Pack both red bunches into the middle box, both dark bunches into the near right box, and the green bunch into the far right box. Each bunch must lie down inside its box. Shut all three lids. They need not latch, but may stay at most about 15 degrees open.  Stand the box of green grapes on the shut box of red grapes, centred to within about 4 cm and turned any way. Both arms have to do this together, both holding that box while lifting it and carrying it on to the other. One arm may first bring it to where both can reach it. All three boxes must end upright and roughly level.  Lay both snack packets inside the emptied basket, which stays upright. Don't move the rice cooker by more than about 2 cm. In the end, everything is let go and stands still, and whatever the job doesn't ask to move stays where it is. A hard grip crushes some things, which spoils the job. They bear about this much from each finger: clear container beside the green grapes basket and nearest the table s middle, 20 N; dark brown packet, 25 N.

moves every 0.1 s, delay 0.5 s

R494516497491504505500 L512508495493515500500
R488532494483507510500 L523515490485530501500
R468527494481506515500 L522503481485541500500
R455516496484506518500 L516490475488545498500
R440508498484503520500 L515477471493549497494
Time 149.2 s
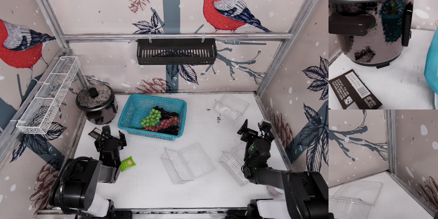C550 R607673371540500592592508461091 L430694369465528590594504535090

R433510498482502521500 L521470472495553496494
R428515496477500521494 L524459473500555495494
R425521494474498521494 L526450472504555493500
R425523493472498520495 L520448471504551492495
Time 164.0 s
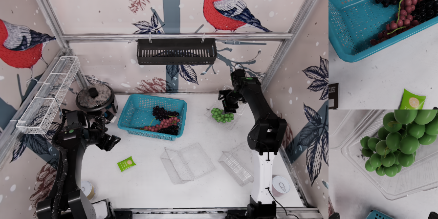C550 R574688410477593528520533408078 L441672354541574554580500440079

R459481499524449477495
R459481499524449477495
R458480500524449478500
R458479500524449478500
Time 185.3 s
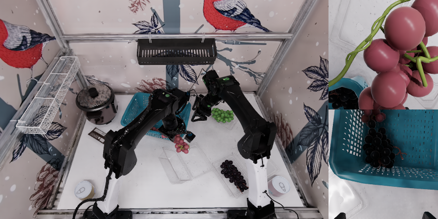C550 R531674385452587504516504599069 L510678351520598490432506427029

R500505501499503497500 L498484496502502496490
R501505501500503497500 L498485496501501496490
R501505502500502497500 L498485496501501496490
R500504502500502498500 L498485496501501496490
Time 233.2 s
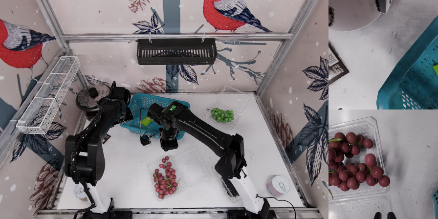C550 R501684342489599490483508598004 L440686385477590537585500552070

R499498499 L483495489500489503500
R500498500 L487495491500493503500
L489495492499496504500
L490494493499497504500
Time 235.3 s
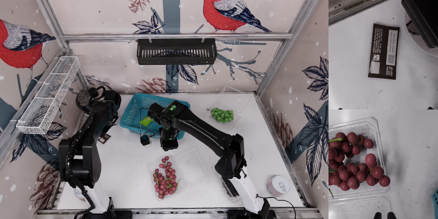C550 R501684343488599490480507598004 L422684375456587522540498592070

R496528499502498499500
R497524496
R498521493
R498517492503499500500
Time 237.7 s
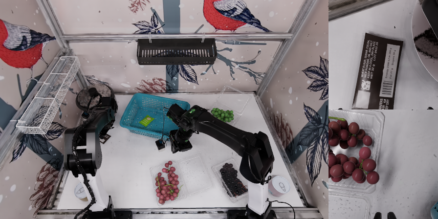C550 R513687343464592485462500592004 L412702383454586522534494594070

R528519508493505516495 L499531488493501499500
R511517500494502509500 L499525488493501499500
R502511494495500505500 L499521488494501499500
R496506492496498504500 L499517490495501499500
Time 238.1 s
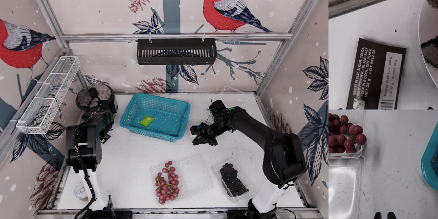C550 R537688353429569487478497598004 L409710385454586522533494594070

R496504493497498503500 L500516490495501499500
R496505493497498502500 L500516490495501499500
R497506493496499502500 L500516490495501499500
R497506493496499502500 L500514492495501500500
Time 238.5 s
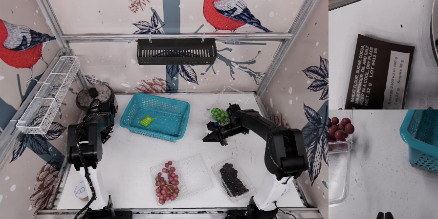C550 R547692358419557491487498599000 L409714384454587520533496594070

R498505494497499501500 L500509495497501500500
R498503496 L500504498
R499500498 L500503498
L500503498
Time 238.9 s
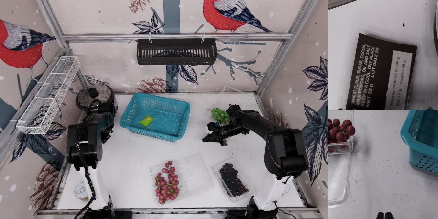C550 R547692358418556490486497599000 L409716384454587519533497594070

L500503498
L501503498
L500503498
L501503498
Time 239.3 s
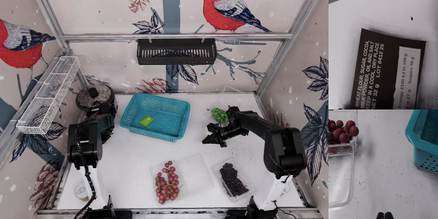C550 R546693357417554488486500599000 L409718383455587517534499594070

L501503498
L501503498
L501503498
R502504501491508496506 L501503498
R504508502482516492500 L501503498
R506512500472523488500 L501503498
R507512499467528485500 L501503498
R508511497465530484500 L501503498
R509510495464531483500 L501503498
R509509495464530483500 L501503498
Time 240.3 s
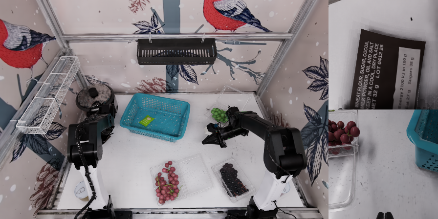C550 R546694356417554487488505599000 L409718383454587518534499594070

R509509494464530483500 L501503498
R509509493465530483500 L501503498
R509510491464529482500 L501503498
R508509497470527484500 L501503498
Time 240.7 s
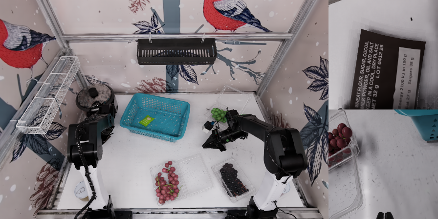C550 R547698353420559486513539591000 L409718383454587518534499594070

R507509503476525486500 L501503498
R505518508485519490500 L501503498
R503528510492513493500 L501503498
R498536510497509495500 L501503498
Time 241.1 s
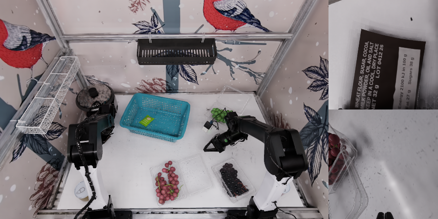C550 R548701350425564484542565564000 L409718383454587518534499594070

R494539509499506497500 L501503498
R483527504500504497500 L501503498
R475515501501503497500 L501503498
R474499494499502496500 L501503498
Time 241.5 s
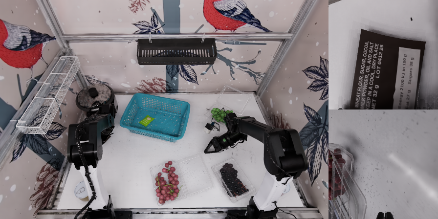C550 R549704349428567483559573536000 L409718383454587518534499594070

R478488489497502495500 L501503498
R489474494498503494500 L501503497
R496465498500504493500 L501504496498499499500
R496459501503506490500 L501502496
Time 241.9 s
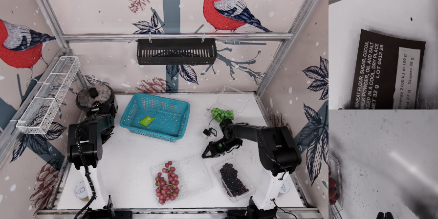C550 R546713346429567480562574528000 L409718383454587518534499594070

R492455503505507487500 L501500496
R485454501508509484500 L501500497498499499495
R482456501509511482500 L501500498499499499495
R480462498511513478500 L502500498499500499493
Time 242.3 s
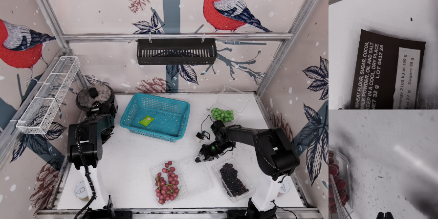C550 R538711341431568475563574524000 L408718383454587518534499594070

R478467497513515476500 L502499500500500499493
R476472493515516474500 L502499500500500499493
R476475491516517474500 L503500501500500499493
R474481491518516474500 L503499501500500499493
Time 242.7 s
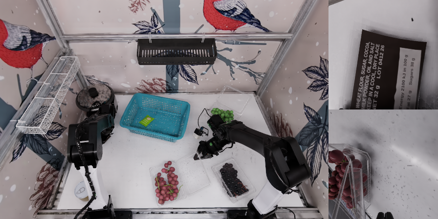C550 R533698338437575479571566525000 L408718382454587517534500594067

R472486492519515475500 L503499501500500499493
R469499494517513476500 L502499501500500499495
R469510495516512477500 L502500501500500499495
R472513499514510481500 L502499501500500499506
